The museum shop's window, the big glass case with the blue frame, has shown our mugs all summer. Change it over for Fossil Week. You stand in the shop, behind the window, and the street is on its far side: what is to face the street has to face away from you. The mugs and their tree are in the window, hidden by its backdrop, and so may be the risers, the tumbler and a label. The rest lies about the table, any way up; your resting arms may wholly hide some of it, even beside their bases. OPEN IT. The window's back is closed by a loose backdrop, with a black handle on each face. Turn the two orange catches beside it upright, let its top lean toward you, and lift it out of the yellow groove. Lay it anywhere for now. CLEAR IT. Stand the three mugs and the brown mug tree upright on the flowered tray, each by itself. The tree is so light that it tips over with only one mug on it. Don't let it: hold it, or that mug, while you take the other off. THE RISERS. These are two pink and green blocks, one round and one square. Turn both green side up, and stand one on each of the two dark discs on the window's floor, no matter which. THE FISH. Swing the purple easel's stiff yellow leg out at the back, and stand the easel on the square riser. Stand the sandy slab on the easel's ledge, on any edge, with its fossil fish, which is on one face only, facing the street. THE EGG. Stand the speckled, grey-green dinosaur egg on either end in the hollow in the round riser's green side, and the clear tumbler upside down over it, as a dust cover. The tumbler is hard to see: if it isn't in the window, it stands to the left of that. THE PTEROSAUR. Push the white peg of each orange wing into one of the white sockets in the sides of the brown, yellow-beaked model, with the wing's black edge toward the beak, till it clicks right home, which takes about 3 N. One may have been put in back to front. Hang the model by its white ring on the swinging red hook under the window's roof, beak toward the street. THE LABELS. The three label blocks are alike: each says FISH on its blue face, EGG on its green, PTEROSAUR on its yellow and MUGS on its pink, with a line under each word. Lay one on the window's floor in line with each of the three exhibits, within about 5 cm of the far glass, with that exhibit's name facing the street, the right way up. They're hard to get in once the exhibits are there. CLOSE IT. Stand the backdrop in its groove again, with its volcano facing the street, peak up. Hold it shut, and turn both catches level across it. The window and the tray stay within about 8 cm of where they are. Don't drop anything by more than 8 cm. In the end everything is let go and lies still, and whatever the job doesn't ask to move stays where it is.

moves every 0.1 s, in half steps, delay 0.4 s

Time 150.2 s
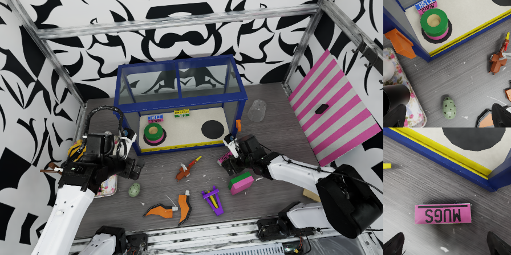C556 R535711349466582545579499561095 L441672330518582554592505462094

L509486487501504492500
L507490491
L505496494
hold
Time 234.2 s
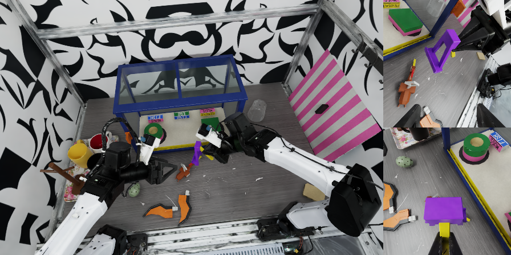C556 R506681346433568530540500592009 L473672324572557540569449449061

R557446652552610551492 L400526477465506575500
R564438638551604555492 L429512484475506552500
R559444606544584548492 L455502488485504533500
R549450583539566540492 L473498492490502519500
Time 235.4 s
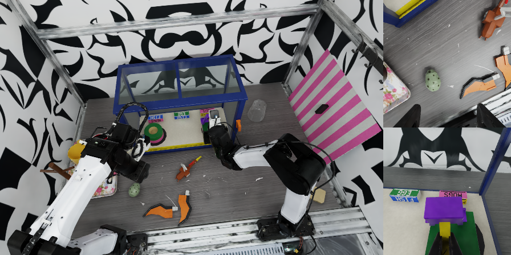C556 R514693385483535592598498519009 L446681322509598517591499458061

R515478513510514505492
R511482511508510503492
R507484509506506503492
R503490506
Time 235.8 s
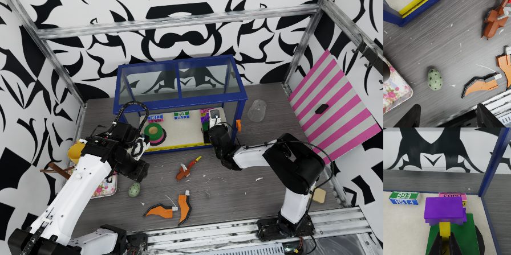C556 R515692385485533593599499517009 L445681322508598517591500458061

R500494504
R498496504
R496498502
hold
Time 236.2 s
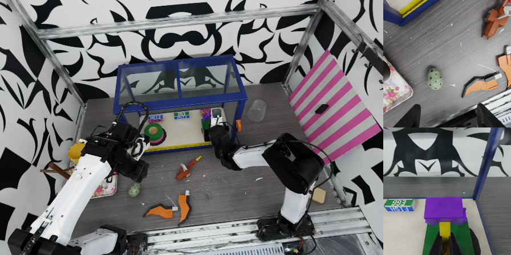C556 R517691386489530595599499512009 L445681322508598517591500458061

hold
hold
R502510500
R504516500
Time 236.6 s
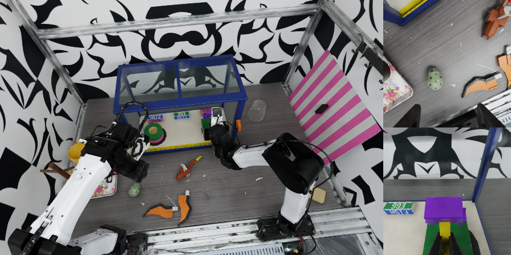C556 R517690387489529595599500512009 L445681322508598517591500458061

R504522500
R502528498498498498492
R501528494
R501526494
R503518492
R503514492
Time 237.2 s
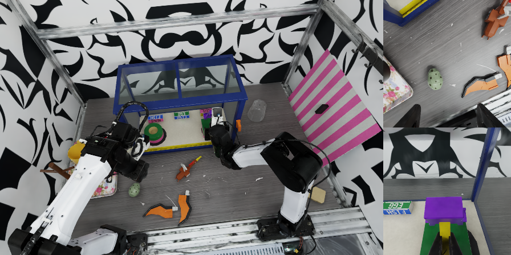C556 R517692388490529595599500511009 L445681322508598517591500458061

R503512490
R503514490
R503514490
R503516490
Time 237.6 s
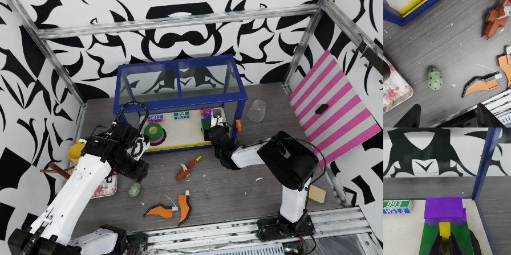C556 R517693388490529595599500511009 L445681322508598517591500458061

R503512492
R500506496
R500504498
R500504498
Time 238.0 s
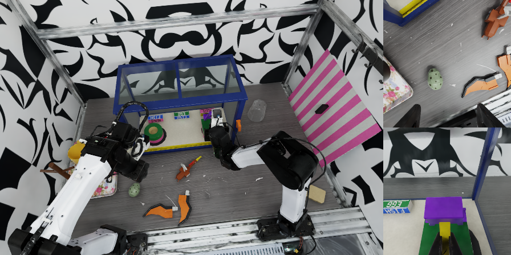C556 R517694388489529595599500511009 L445681322508598517591500458061

R500504498
R500504498
R500504498
hold
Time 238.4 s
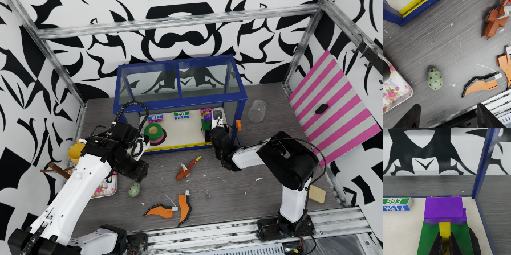C556 R518694387489529595599499512009 L445681322508598517591500458061

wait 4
R500504498498500500535
R500504498496500500535
R500502498498500500525
R500496500
R498492502
R498492502
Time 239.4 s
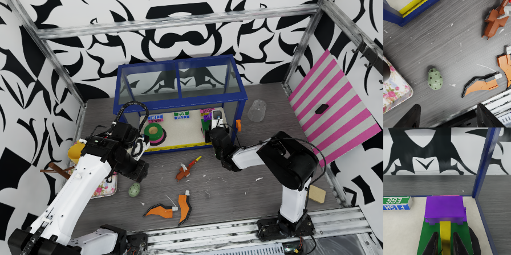C556 R518695387489531595599499512042 L445681322508598517591500458061

R498492502
R504488476
R508482451500504502500
R516474413500504500500
R512460391500502498500
R511484393490488475500
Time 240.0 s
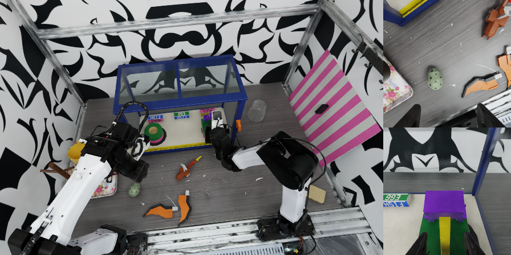C556 R518696386489532594599498512043 L445681322508598517591500458061

R514514409476474450500
R533550421460462424512
R547576420450450405512
R583584419439446398516
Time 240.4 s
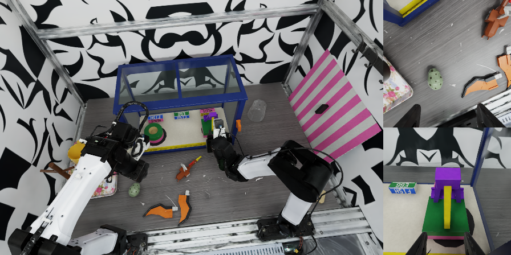C556 R518692370485534593598496517043 L445681322508598517591500458061

R613584420431446398510
R651566429428458405515
R667546430429466414511
R673526427430470424515
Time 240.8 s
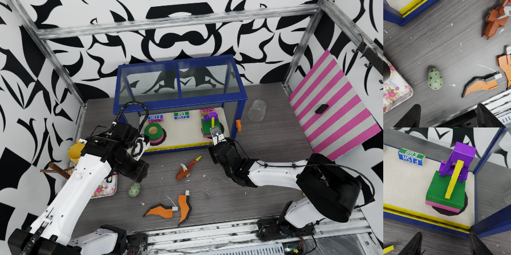C556 R523698359484556581586468539059 L445681322508598517591500458061

R674516419430472432510
R669504408431470438515
R663494402431466442511
R658486393426464449506
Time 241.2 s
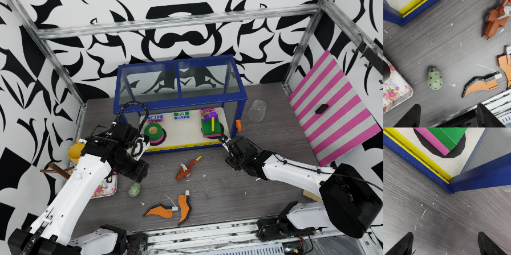C556 R549706352506582557563453562079 L445681322508598517591500458061

R654480393424466455500
R646472390422474469500
R642466388423482481500
R634468393432494494500
